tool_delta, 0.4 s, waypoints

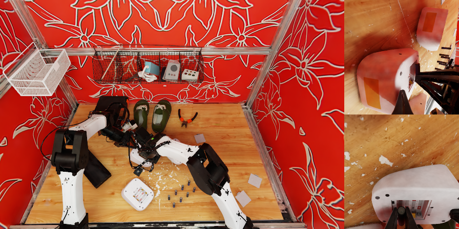R -122 827 451, -25 93 27, -85 -35 41, 9. L -191 806 497, 70 70 -14, 64 -70 -31, 0. Camera 873, 0 75 67, 100 0 0

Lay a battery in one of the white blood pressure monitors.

R497500497500500500512 L488486509504496498500
